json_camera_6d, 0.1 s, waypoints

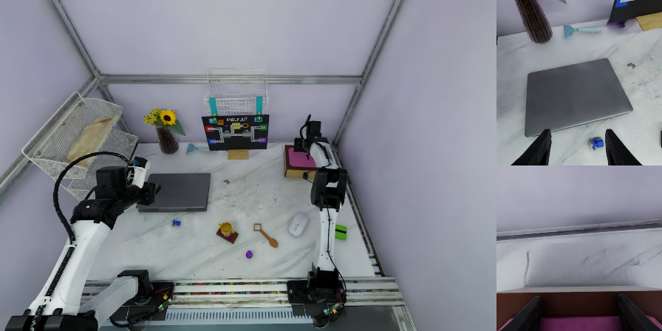R 286 -100 1110, 4 -5 100, 100 6 -3, 71. L -345 76 766, 15 -15 98, 98 16 -12, 48. Camera 881, 1 -63 -78
{"right": {"position": [0.286, -0.100, 1.110], "rotation": [0.054, -0.997, -0.053, 0.998, 0.055, -0.034], "gripper": 0.071}, "left": {"position": [-0.345, 0.076, 0.766], "rotation": [0.139, -0.976, -0.166, 0.979, 0.160, -0.124], "gripper": 0.048}}

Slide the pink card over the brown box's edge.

{"right": {"position": [0.285, -0.083, 1.096], "rotation": [0.053, -0.998, -0.044, 0.998, 0.055, -0.037], "gripper": 0.070}, "left": {"position": [-0.344, 0.076, 0.766], "rotation": [0.146, -0.975, -0.166, 0.978, 0.168, -0.127], "gripper": 0.048}}
